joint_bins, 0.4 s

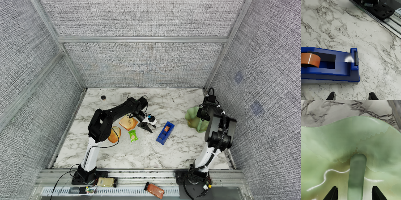R joints -19 107 73 -34 2 7, 395 -452 50, 32 -16 -93, -45 -89 0, 39. L joints -37 130 105 -66 56 91, 266 -67 105, -50 -67 -55, -80 60 -1, 38. Camera -125 -50 885, 64 0 -77, 0 -100 0

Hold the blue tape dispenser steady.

128 128 128 128 128 128 109 128 128 128 128 127 126 104
